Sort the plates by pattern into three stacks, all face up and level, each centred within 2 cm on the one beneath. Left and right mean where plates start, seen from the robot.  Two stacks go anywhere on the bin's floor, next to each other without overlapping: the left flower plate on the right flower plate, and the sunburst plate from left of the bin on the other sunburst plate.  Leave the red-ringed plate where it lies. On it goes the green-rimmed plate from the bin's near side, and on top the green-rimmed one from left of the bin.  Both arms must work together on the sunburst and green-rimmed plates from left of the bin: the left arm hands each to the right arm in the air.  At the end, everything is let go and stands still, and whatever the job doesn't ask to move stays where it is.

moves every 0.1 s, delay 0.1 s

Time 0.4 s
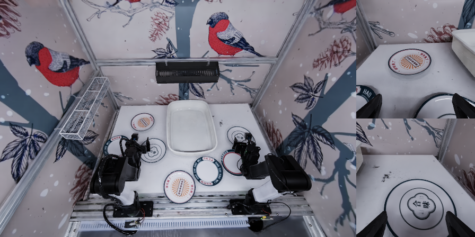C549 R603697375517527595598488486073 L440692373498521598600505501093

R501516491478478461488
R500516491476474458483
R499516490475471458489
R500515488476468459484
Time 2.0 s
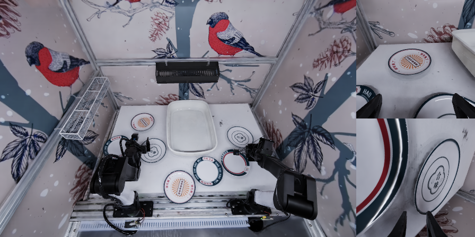C549 R610708364499574567501433574027 L440692373498521598600505501093

R497498501499497502500
R497498501499498502500
R498498501
R498498501
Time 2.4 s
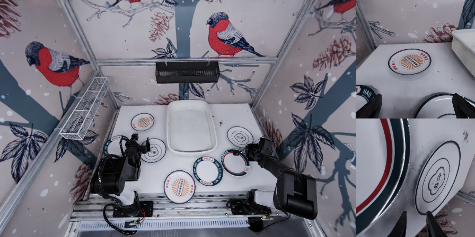C549 R609708364498574567500433574027 L440692373498521598600505501093

hold
hold
hold
hold
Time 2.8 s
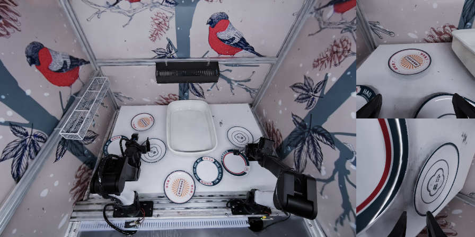C549 R609708364497575566500434575027 L440692373498521598600505501093

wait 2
R502499504502500499500
R503500508503500499500
R504505515504500499500
R504510521505500499500
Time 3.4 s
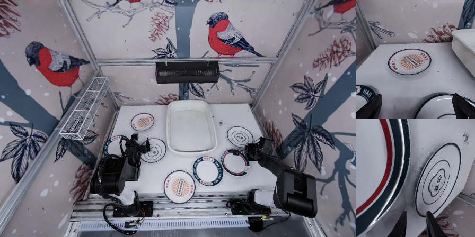C549 R609709365496575566500434575027 L440692373498521598600505501093

R503511522504500499500
R502509522504500499500
R501504519504501499500
R499502516504501500500
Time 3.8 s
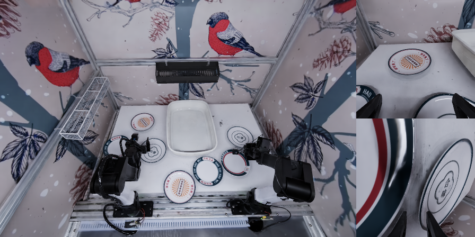C549 R610715369496576565501435576027 L440692373498521598600505501093

R498500510503501500493
R499499506502501500493
R499499503
R499498503
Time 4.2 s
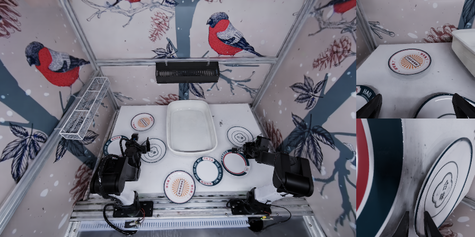C549 R610716371496575566501434575021 L440692373498521598600505501093

R499498503
R499498503
R499501501501501500480
R499504497500501500480
R499503494498501500493
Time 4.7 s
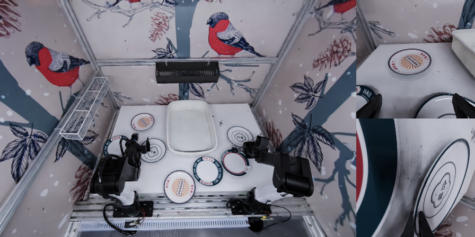C549 R610714373496573568500432573007 L440692373498521598600505501093

R498504487494501501494
R497495484493501502494
R496484483492501502494
R497473485493501501495
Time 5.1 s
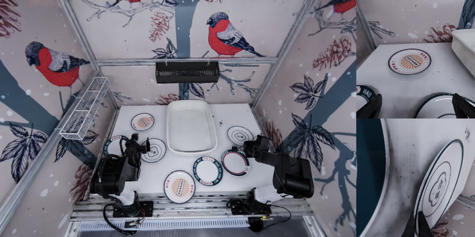C549 R610711373496572569500431573005 L440692373498521598600505501093

R497469487493501501500
R499474491496500500500
R501471500502500499500
R502477503504500498497
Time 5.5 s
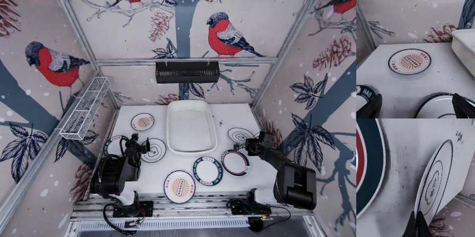C549 R609704370495576564502436576004 L440692373498521598600505501093

R502483503504500499497
R502486503504500499497
R502485504504500498497
R503485505505500498497
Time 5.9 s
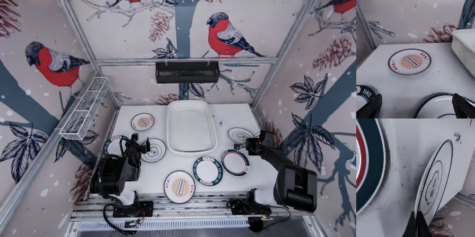C549 R609703370495577563502437577004 L440692373498521598600505501093

R503484506505500498497
R503485506505500498497
R502489504504500498497
R501496502
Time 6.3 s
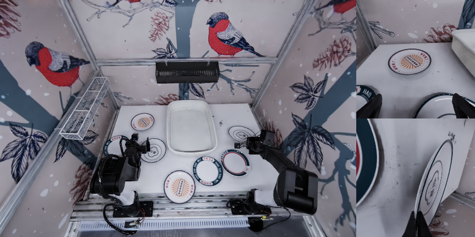C549 R610699371496575566501434575004 L440692373498521598600505501093

hold
hold
hold
hold
hold
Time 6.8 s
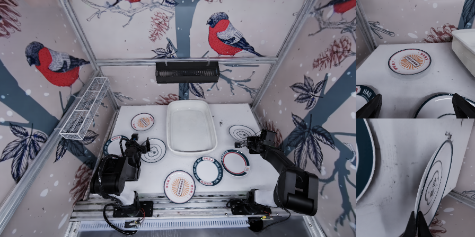C549 R610699371496574567501433574004 L440692373498521598600505501093

hold
R500502499
R500503499
R500503498
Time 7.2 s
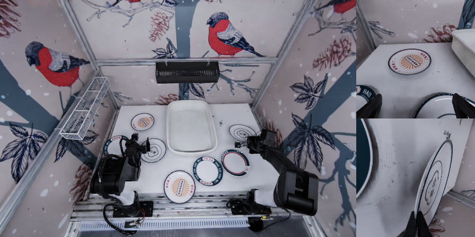C549 R610699372497574568500432574004 L440692373498521598600505501093

R499503498
R496499502500501501497
R492495506502501502497
R480485517506500502497
R470476527509499503497
R456464539514497503497
R449455549517496503497
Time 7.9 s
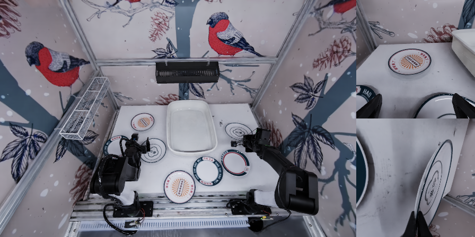C549 R600695376493571570497429571004 L440692373498521598600505501093

R441457553517494502497
R437462553515492501497
R434474550512491498497
R431482549511490496497
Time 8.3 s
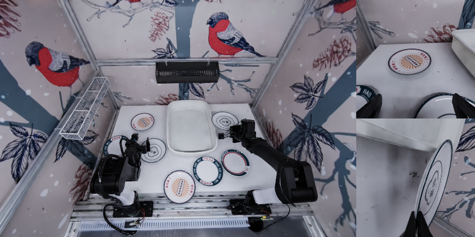C549 R577687390482561577487421560004 L440692373498521598600505501093

R430492547509490495497
R430498547508491495497
R433507547507494497497
R436514548506497499497
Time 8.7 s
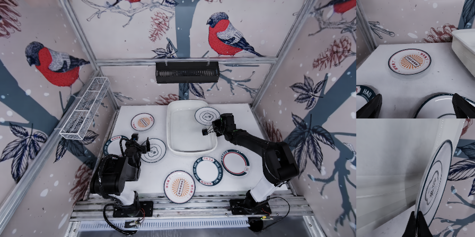C549 R552690402474560575474420555004 L440692373498521598600505501093

R451523546503504503497
R464528545501511507497
R482527536501513509497
R493524529502513509497
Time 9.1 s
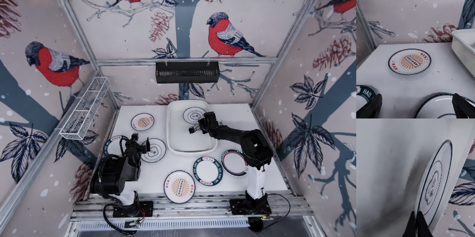C549 R537704414474562574476422557004 L440692373498521598600505501093

R500517519503509507497
R500512515504505505497
R501507513505504504497
R502508510504503503497
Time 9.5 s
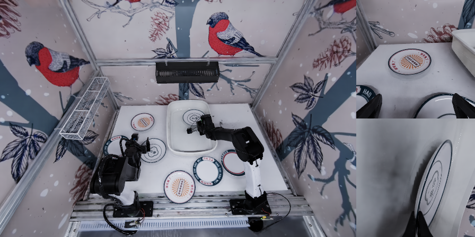C549 R537711416476562574480422559004 L440692373498521598600505501093

R502507508502503502514
R502505506501503501512
R502504506500503501520
R503505506499503501510
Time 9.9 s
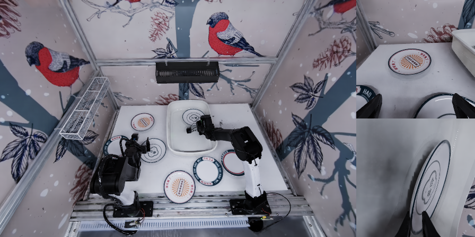C549 R536711417475559577482419556020 L440692373498521598600505501093

R503506506499503500506
R502506505
R502506504
R503506504
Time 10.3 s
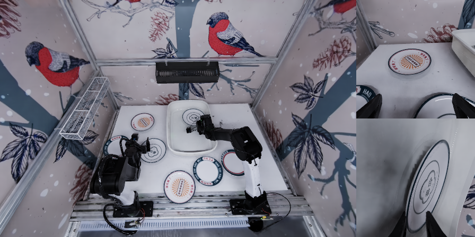C549 R536711418475559577482419556026 L440692373498521598600505501093

R504506504498502500500
R503506502
R503506500
R503505499
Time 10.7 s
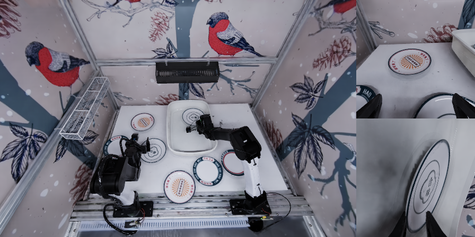C549 R535711419475559577483419556026 L440692373498521598600505501093

R503505499
R503505498
R502504498
R501504498
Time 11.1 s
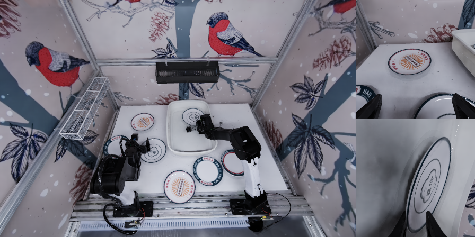C549 R536712419476559577483420557026 L440692373498521598600505501093

R500503498
R500502498
hold
hold
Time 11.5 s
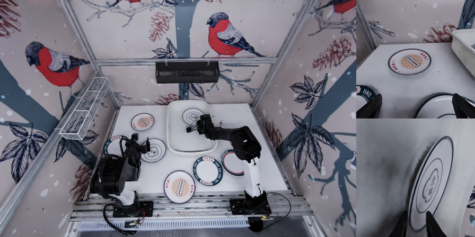C549 R536712419476560576483420558026 L440692373498521598600505501093

hold
R501499494 L503506498496502496488
R503496488 L506513495492505491488
R507489480499502500500 L508519490486508482481
R509478474499503500500 L509521486482509475487
R512469461497507501500 L508521477478509466481
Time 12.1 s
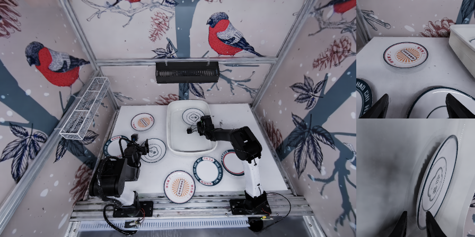C549 R539714415478562575483422560026 L440696371505530595600493497070

R511462453496511502500 L511523471474510459487
R507456438496514503500 L510523463471507456481
R505455426495516504500 L511522458469506454487
R508460416495516503500 L513520454469503454482
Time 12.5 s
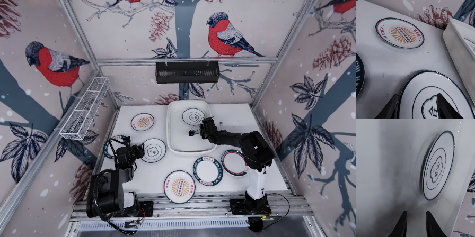C549 R541704401484565574490424564026 L438700364519543588592461499048

R513465414495517503500 L514519451468501454488
R518472413496516502500 L517518451467498454486
R520477412497516501500 L518517451466496455492
R522486411498514501500 L518514458469495460495
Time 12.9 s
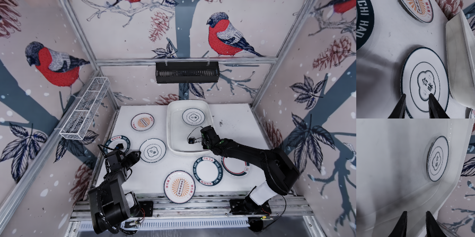C549 R541692375489567574500426567026 L438706352535555576569430518028

R524493412499512500500 L517512463472494464500
R528507414499509499500 L515508474479496473500
R530517417500507498500 L511506483485497481500
R532528420500504497500 L509501490492499487500
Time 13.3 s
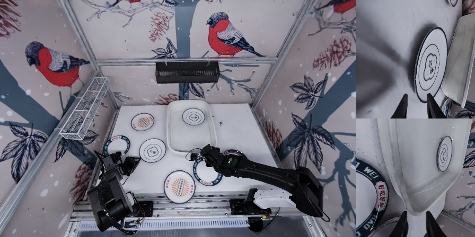C549 R544689342490567573505427568026 L440711343547560564544421542026

R532532424501501497500 L507498494496500491500
R532534432502497497500 L506497496497500492500
R532535438503494497500 L506497497498500493500
R529532452504493497500 L505497497498500494500
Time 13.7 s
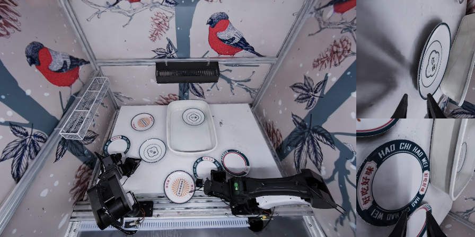C549 R548699319484569571496428569026 L440711342548561563542421544026

R526528463504493497500 L505497497499501494500
R522520480505495496500 L504497498499501495500
R518514490506496495500 L503498498499501496500
R514506500506498496500 L503499499
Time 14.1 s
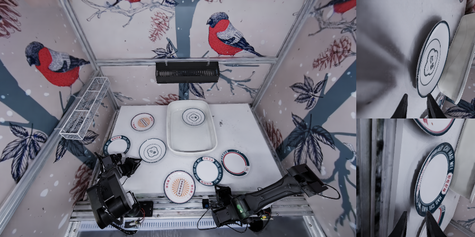C549 R552709304476570568485428568026 L441710342551559563538419545026

R512502504506499497500
R511499507505500497500
R511499507505500497500
R510499507506499497500
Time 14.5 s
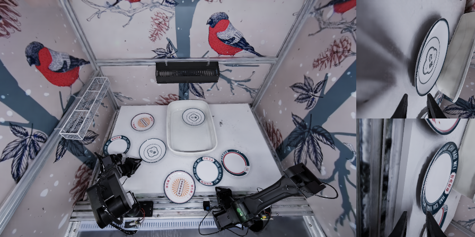C549 R552710303476569568485428568026 L442710342552558562537419545026

R510499507506499496500
R509498506505499496500
R506498505503500498500
R504499503
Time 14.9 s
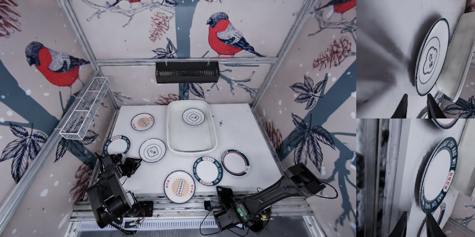C549 R554710304478567570483426565026 L442710342552558562537419545026

R502499501
hold
hold
hold
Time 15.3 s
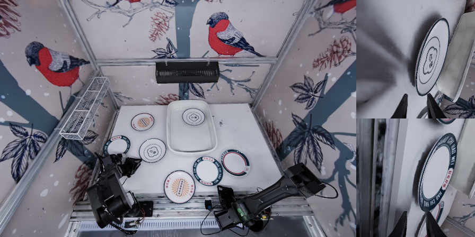C549 R555710305478567571483425564026 L442710342552558562537419545026

hold
R494501500500499501500 L498500503501499501500
R490501500499497501500 L497500507502499502500
R484503504499497502500 L496502512503498502500
R480505507499496502500 L496504517503497502500
R481508512499497502500 L500507519502497502500
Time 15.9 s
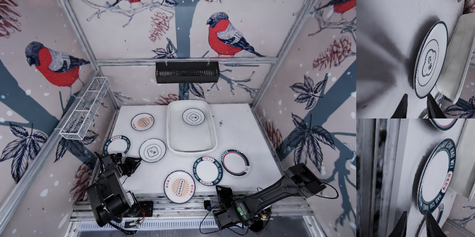C549 R553710306476567570483426565026 L441710344552557563537418543026

R482510515500497502500 L504509519501497502500
R486510515 L505510515500496502500
R489510513500498501500 L505511511499496501500
R491507509 L504511505499496501500
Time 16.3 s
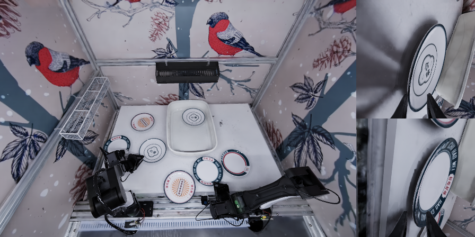C549 R551713311478566571483425564026 L444712349553557563538418542026

R494506506499499500500 L503510502498497501500
R495505503499499500494 L501508500498497501494
R495504501498499500494 L499507500499497501494
R496504500 L498506499499497501500
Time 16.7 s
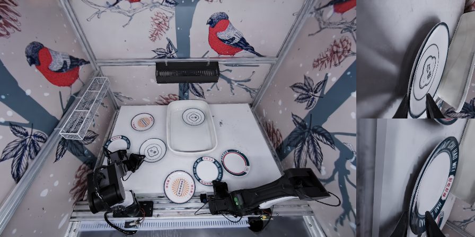C549 R551714313478566572483425564021 L445714350553557563537418543021

R496504499 L498505498
R496504499 L498504498
R497504499 L499504498
R498505497498499501480 L498506497499498501479
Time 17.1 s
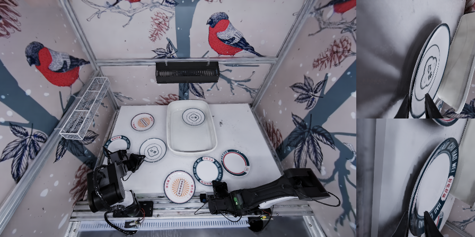C549 R550714313477566572483425564021 L445714350552557563537418543021

R500507495498500500480 L497507496499499501479
R502504495499500499494 L499504495498500500494
R506503495498501497495 L501502493496500499500
R509496493497502497500 L502494492495500499500
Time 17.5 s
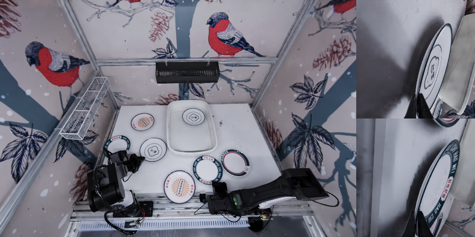C549 R550714313477565573483424562005 L445715350552557564537418544004

R510489492497502497500 L502486491494500499500
R508479489497502498496 L501477494496500499496
R506472488497502499496 L499470500499501500496
R503471487497501499496 L498470505503502501496
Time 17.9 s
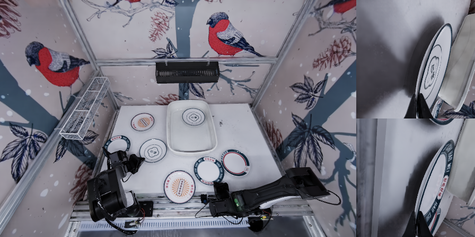C549 R552711311479566572481425563005 L446712347551560562536420548004

R500469490499502501497 L498473507505502501496
R497474493500501503497 L499482505504502500496
R496478496501501504497 L499486504503501500496
R497484498501501503497 L499487505504501500496
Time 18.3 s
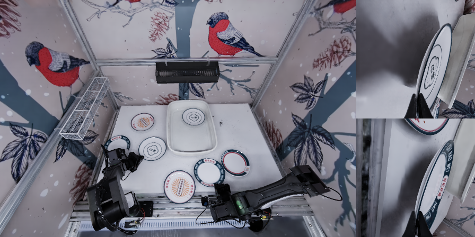C549 R551704307478568570481427566004 L445708348551560561537420548004

R497487499501501503497 L498486506505501501496
R496489500501501503497 L498486507505501501496
R496490500501501504497 L498487507505501501496
R495489500501501504497 L498488507504501500496
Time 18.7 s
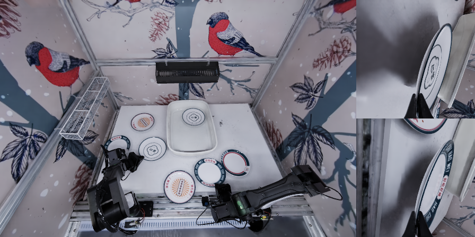C549 R551704307479569570481427566004 L445706348551560562537420547004

R495489500502501504497 L499492504503501500496
R495491500502500503497 L500495502
R497493501502500502497 L501498500
R499495502 L501498500
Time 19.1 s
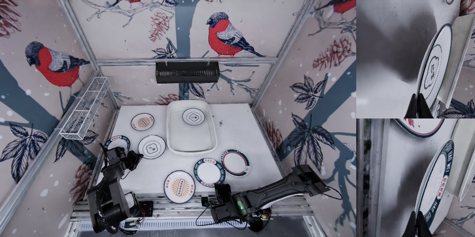C549 R550702307478569569483427566004 L445705349550559563538419545004

R499496502 L501498500
R499497502 L502498500
R499498502
R499499501
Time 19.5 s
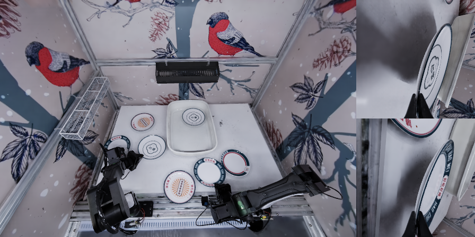C549 R550701307477568570483427566004 L445704349551559563538419545004

R500499501
hold
hold
hold
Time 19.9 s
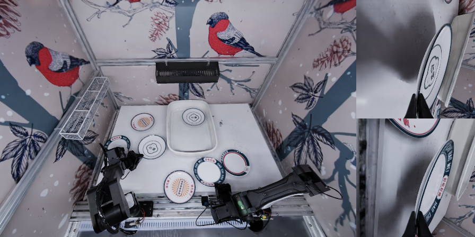C549 R550701307477567571483426565004 L445704349551558563538419544004

R506500500499502498497 L497497505498496498496
R512499499498503495497 L494494509495492496496
R522494498496508492497 L490482522493486493496
R530491497494512489497 L487474533492481491496
R539487502492524489497 L497467546492481493496
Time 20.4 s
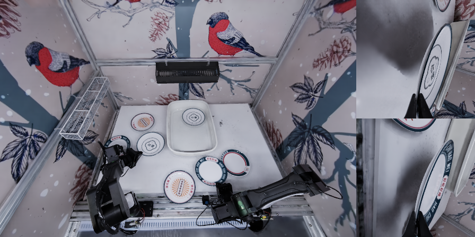C549 R552699307481567572484426565004 L443699353549556566530417548004

R547486508490534488497 L508466554492483494496
R549491520490544492497 L526471557493489499496
R547497527491549496497 L535477558494492503496
R543502533493549498497 L544487556494494507496
